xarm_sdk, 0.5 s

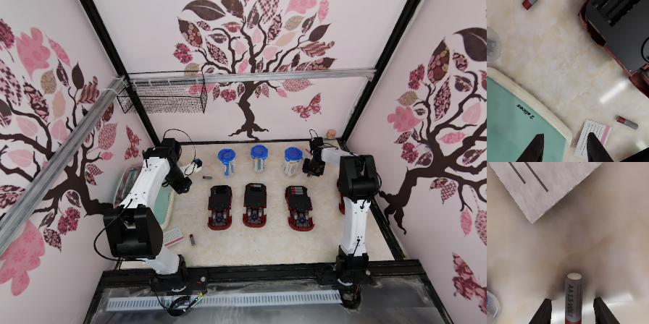R 482 -301 17, 29 -2 -96, -37 -93 -9, 37. L 310 304 181, 18 0 -98, -70 -70 -13, 39. Camera -150 49 860, 65 0 -76, -3 -100 -3
right.set_servo_cartesian([482.2, -300.6, 16.8, -174.5, -16.1, -23.2])
right.set_gripper_position(339)
left.set_servo_cartesian([309.8, 303.8, 181.3, -172.7, -7.3, -45.9])
left.set_gripper_position(363)

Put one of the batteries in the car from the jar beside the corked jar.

right.set_servo_cartesian([482.7, -300.7, 16.6, -174.5, -16.2, -23.3])
right.set_gripper_position(0)
left.set_gripper_position(359)
